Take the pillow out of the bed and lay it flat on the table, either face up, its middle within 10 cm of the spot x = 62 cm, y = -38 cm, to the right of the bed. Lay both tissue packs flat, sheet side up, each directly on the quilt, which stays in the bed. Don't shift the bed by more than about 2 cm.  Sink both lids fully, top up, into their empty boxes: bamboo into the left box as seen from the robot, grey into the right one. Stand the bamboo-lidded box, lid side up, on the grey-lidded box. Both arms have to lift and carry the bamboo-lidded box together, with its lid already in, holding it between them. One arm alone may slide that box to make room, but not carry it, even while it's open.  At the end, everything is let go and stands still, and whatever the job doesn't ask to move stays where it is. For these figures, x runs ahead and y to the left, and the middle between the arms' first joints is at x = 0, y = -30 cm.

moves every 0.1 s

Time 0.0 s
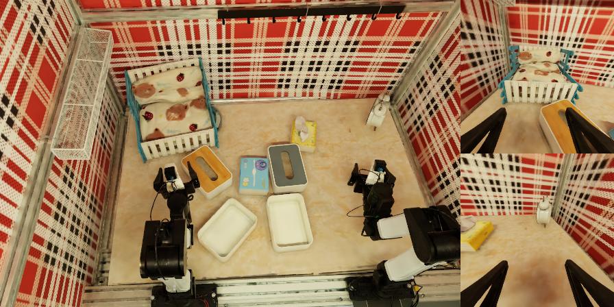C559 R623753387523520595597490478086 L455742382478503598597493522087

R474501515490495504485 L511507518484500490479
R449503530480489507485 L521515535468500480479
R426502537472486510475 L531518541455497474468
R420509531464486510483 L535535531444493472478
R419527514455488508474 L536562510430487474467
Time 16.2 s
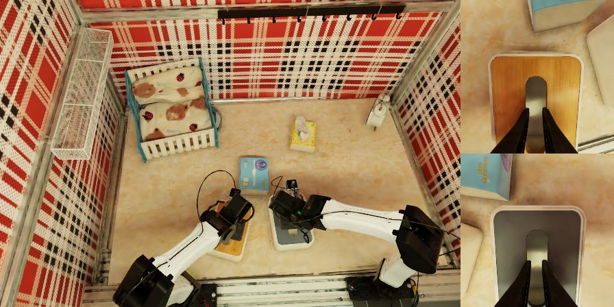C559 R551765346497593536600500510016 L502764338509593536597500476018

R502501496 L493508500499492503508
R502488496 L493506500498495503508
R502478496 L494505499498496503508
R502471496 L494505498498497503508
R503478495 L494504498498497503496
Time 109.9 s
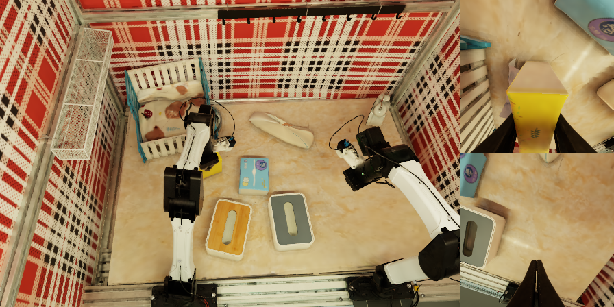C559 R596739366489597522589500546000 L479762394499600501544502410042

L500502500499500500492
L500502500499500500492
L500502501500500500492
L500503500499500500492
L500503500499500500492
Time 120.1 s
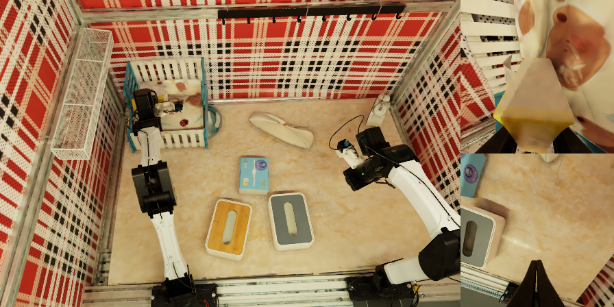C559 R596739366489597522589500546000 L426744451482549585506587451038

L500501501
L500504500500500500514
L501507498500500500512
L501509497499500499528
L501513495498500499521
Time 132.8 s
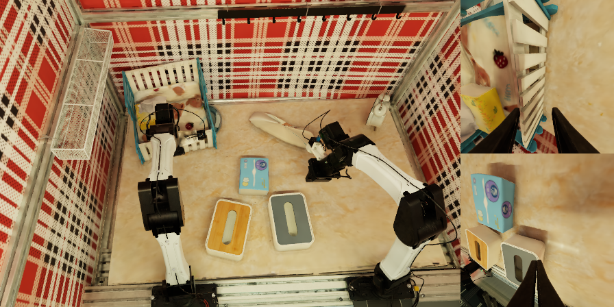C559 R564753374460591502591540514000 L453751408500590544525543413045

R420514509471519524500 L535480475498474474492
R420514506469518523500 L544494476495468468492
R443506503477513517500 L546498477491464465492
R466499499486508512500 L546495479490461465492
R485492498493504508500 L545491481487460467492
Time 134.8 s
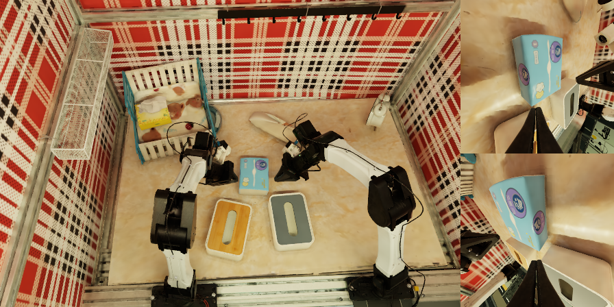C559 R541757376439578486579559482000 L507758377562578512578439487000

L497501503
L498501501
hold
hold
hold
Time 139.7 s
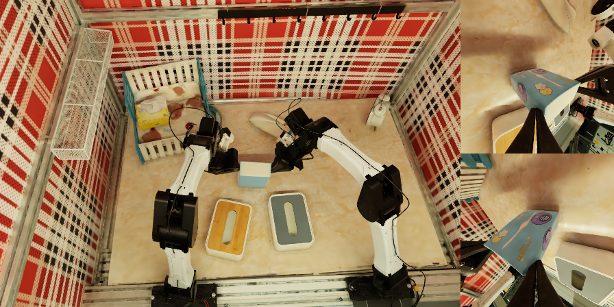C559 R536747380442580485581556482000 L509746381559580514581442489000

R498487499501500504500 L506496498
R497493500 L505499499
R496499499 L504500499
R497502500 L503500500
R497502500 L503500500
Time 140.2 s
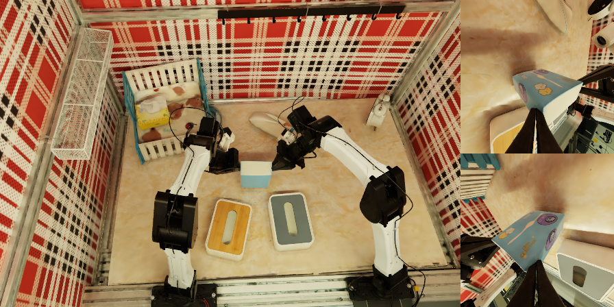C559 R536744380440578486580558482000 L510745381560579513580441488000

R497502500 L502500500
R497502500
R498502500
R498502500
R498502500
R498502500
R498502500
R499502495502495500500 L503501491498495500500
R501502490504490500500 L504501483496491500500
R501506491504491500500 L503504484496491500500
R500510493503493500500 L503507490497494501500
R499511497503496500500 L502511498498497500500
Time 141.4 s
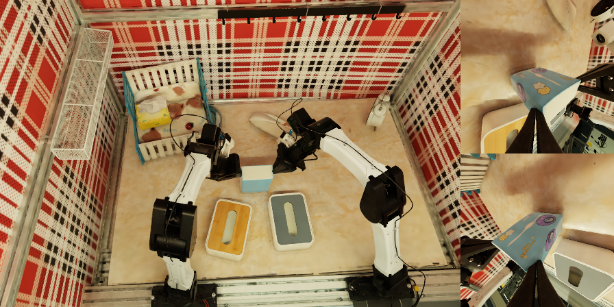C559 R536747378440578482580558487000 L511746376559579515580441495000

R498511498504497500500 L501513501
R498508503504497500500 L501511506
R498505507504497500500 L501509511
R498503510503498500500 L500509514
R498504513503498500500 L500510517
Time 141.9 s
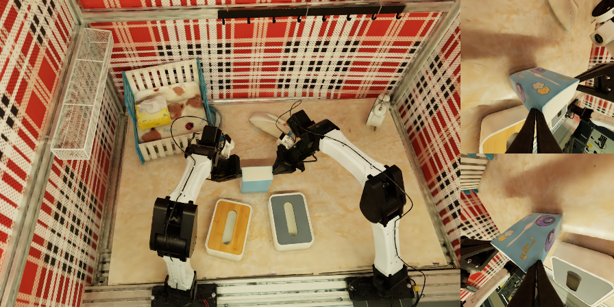C559 R536749379440578483580559488000 L511748377560579515580440495000

R497506515 L500511519
R497507514 L499512518
R501507510 L494512513
R506507506 L489511509
R511508503 L485510506
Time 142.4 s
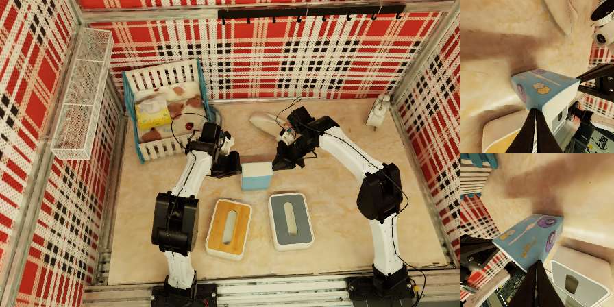C559 R537749383439578484580560490000 L511749380560578516580440494000

R515508503 L481510505
R520509502 L478510504498498501500
R524509501499499496500 L475511503497498503500
R527508499499500495500 L472512502496497504500
R531507499499500494500 L468513502496497505500
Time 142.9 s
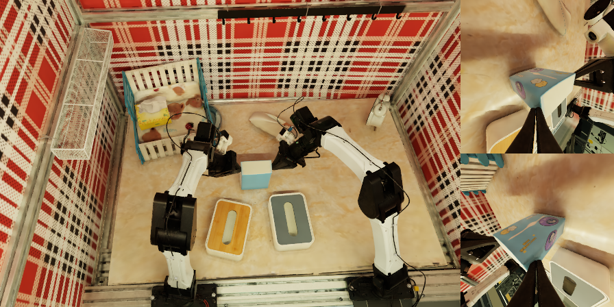C559 R538749383436575483576564493000 L509747381564575516577437490000

R539490499498501493500 L465495502496496506500
R544470499499501493500 L464476502496496506500
R558465493507498488500 L473471503500504511514
R569469484516494483500 L481478501503513517510
R584485472523489474500 L492499497507526525520
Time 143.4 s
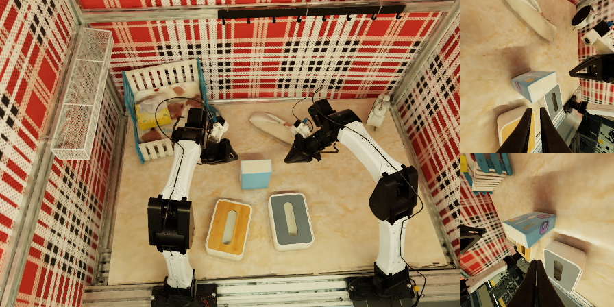C559 R550738383437577490577564501000 L506731384564575519577440477014

R594500467528486467500 L500520496510535533514
R600512469529484462500 L503533494511543538524
R602516473530483459500 L501533496514546540516
R602515475529482457500 L496529500515548540524
R602513474526482455500 L493526501516549540516
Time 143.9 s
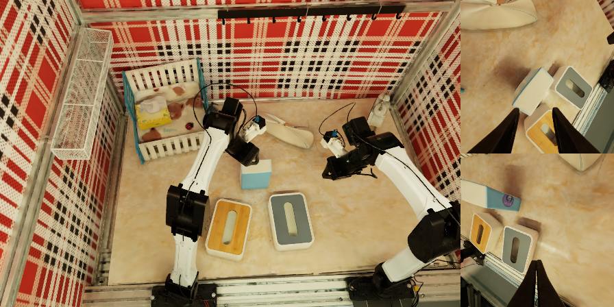C559 R580737369464592513588530536000 L520733384545589509560477423051

R578510484517487463500 L491526501515550540524
R554508494509493472500 L490526499513551540516
R535509500502497480500 L489525500512552541523
R529512498498500484500 L489524501512553541516
R526512495496502486500 L479522502507536534508
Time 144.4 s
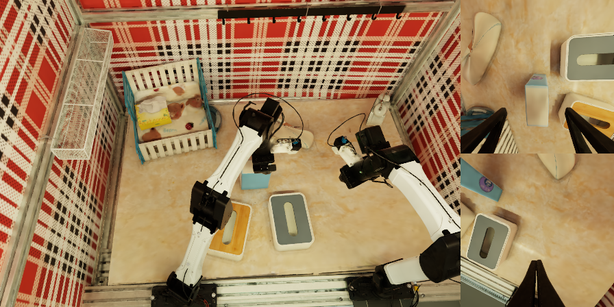C559 R590736367478594525587508548000 L532736383521597511498511401085

R525512494496503487500 L469520503502520527500
R522511494495503489500 L463517505499506520500
R518509494496503491500 L463515509499500517500
R512506497497502493500 L466515509498497515500
R507503498499501496500 L467515509498496513500
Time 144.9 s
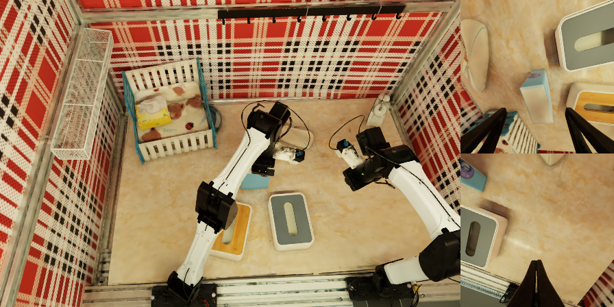C559 R595739366487597522589501546000 L530737382512599511482513402085

R503502500 L472513508498496512500
L480509505499497509500
L489506502500498506500
L495502499500499504500
L498500498
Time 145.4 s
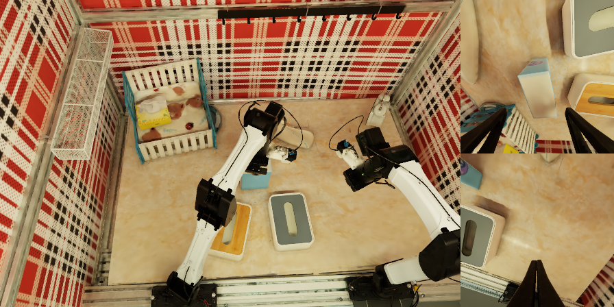C559 R596739366489597522589500546000 L524740385503599511484511402085

L499499497
L500499497
L500499497
L500499497
L500499497
L500499497
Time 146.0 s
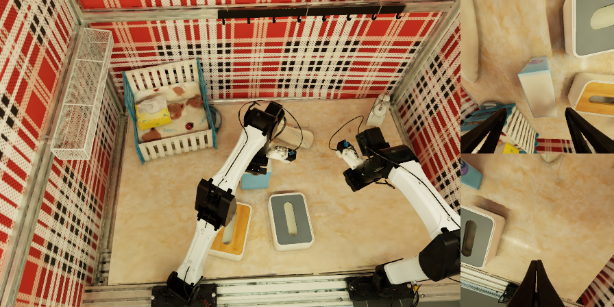C559 R596739366489597522589500546000 L523740385502599511484511402085

L500499497
L499499498
L499499497
L499504497499493500500
L499509497499487500500
L500514498500483500500
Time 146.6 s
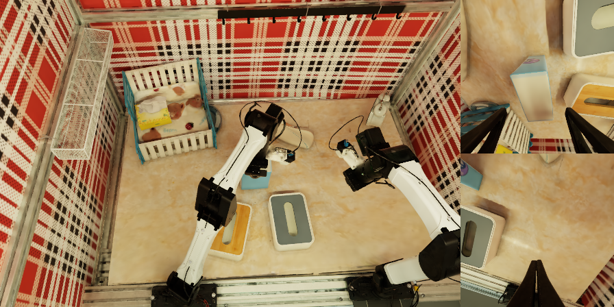C559 R596739366489597522589500546000 L522744382499600505491505400085

L502511503503482498500
L506514509508487496495
L509519514511492495495
L511511516512496494492
L513501520513498493492
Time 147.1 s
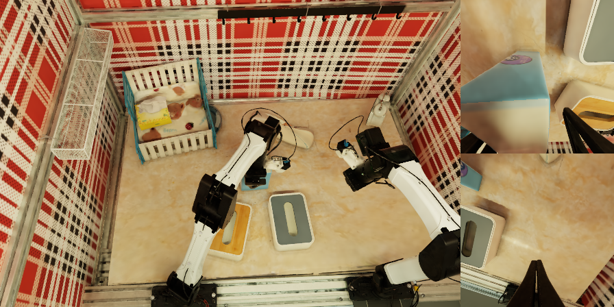C559 R596739366489597522589500546000 L520756379494600500505500400077

L514492520513500493492
L512488518512500494492
L511487515510501495492
L510487514510501495492
L509487513509501495492
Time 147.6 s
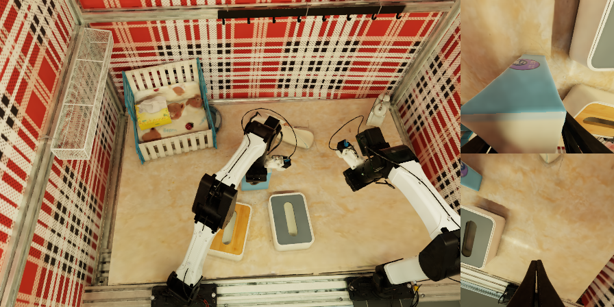C559 R596739366489597522589500546000 L521756381497600504506504400062

L509488512509501496492
L506492509506501497492
L504498506503501499492
L501502503501500500492
L500503502500500500492
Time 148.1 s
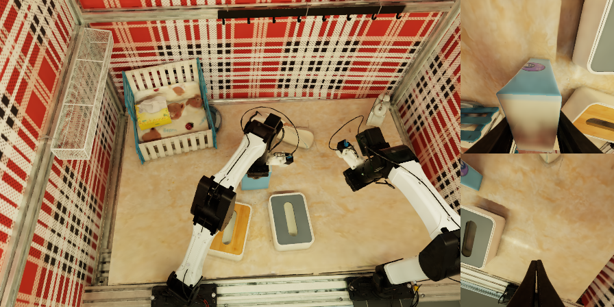C559 R596739366489597522589500546000 L523752383500600510506510401050

L500503501500500500492
L500503500500500500492
L499503500499500501492
L499503499499500501492
L499502500499500501495
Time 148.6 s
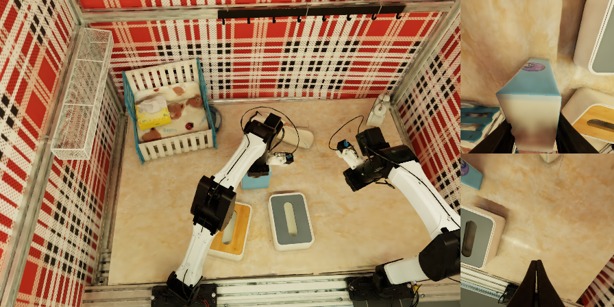C559 R596739366489597522589500546000 L523753383500599510506510401046

L499502500499500501506
L499502500
L500502500
L498483497
L496464494
L491449498503500499500
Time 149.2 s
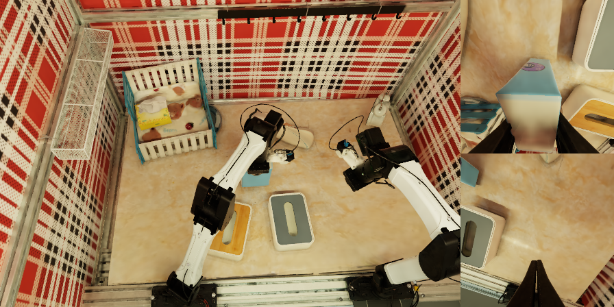C559 R596739366489597522589500546000 L523746384501599513506513401046

L485445501505500499500
L473453510510499500500
L464455520515499499500
L455457530521498499500
L452450537527498498500
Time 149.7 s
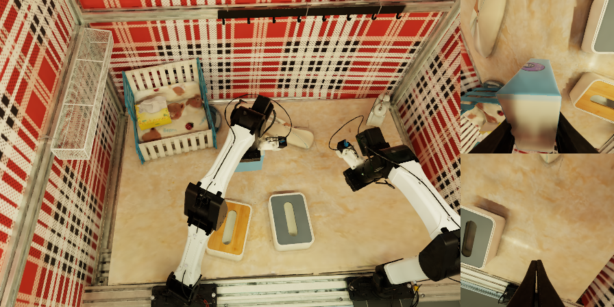C559 R596739366489597522589500546000 L513731389501597525507525404046

L453447541533498498500
L455448544536498499500
L452455545539497501500
L450458548541495503500
L445461547543493505500
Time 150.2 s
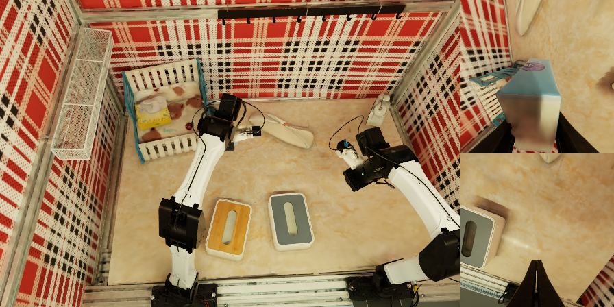C559 R596739366489597522589500546000 L492723400496583555510555417046

L443459548546492506500
L440462544548491508500
L438462541549489509500
L457458534541492506500
L478452527532495503500
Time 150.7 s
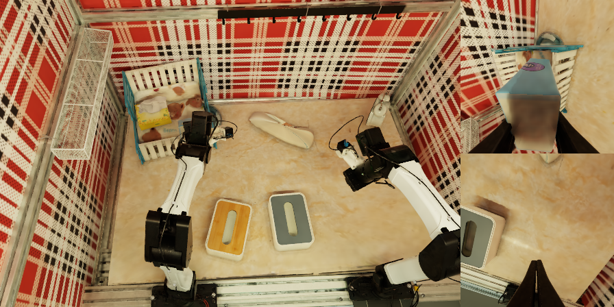C559 R596739366489597522589500546000 L470727409480559579509581442046

L494447521525498501500
L499454514520500500500
L499462508516500499500
L499466506514500499500
L499471504511499499500
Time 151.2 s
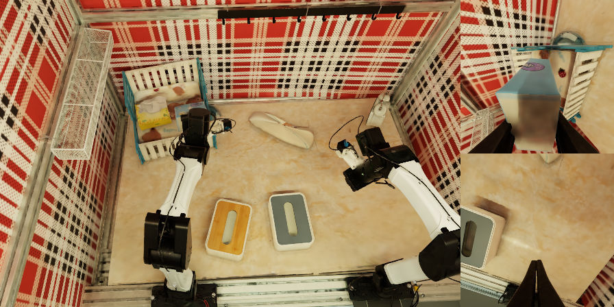C559 R596739366489597522589500546000 L469718412480547586509588454046

L499480504508499499500
L499491503504499499500
L500498503
hold
hold
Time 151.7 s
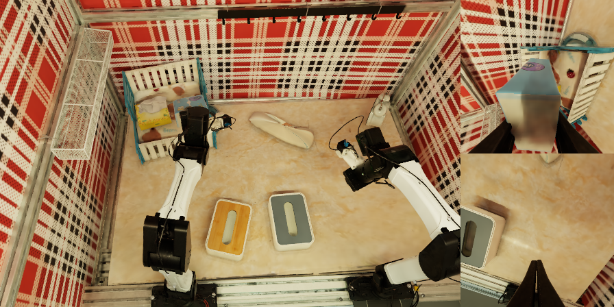C559 R596739366489597522589500546000 L469714413479542589510591459046

hold
hold
hold
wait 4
L496505512499501501500
L492508524
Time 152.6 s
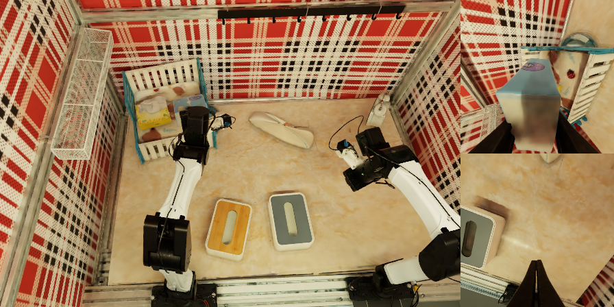C559 R596739366489597522589500546000 L469714414479542588510591460046

L490511535499503501500
L487513538499503502500
L489513537500504502500
L492510536501505502500
L495510535501505502500
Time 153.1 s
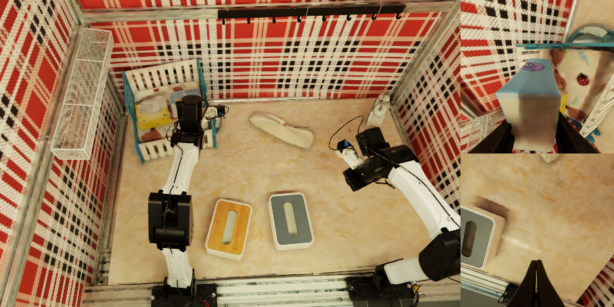C559 R596739366489597522589500546000 L464720428479543588509590458046

L495512533501505501500
L495515531501504501500
L495519530501504501500
L496519528501503501500
L496519526501503501500
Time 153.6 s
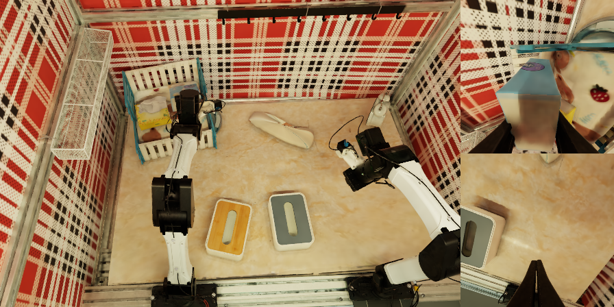C559 R596739366489597522589500546000 L461728439479543588508590457046

L497517522501503501500
L497516518502503500500
L498512512502503500500
L499508508502503501500
L500505506501503501500
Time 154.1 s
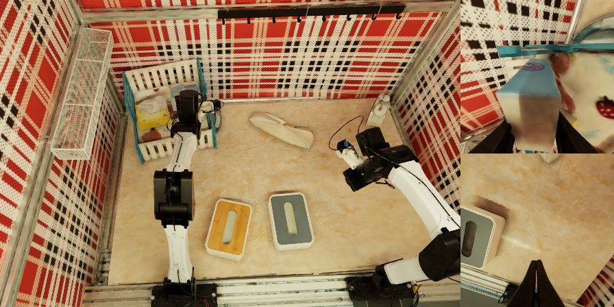C559 R596739366489597522589500546000 L460733444480543588508590458046

L500506504
L500509503
L500512503
L500514502499502501514
L500517500499502501512
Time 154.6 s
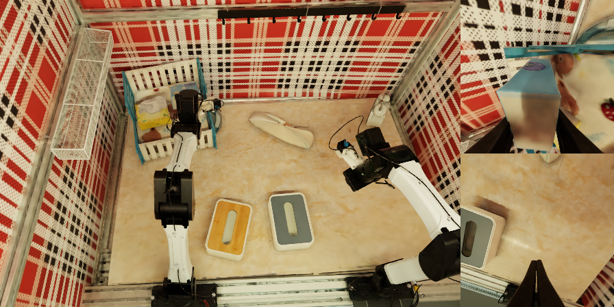C559 R596739366489597522589500546000 L460731445480540589508592461054

L500519499498502501528
L500524497497502501521
L501529492490502499511
L502532488484502498500
L503533484480502497500
